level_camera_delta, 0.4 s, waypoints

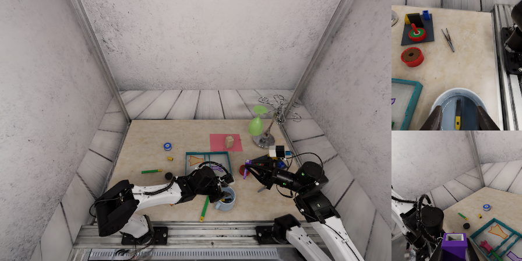R 201 540 314, -89 2 45, 43 32 84, 23. L 144 748 302, 83 54 14, 17 -1 -98, 36. Camera 886, 0 74 67, 100 0 0

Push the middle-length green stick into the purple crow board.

R444547482444475511477 L361509557495503537505
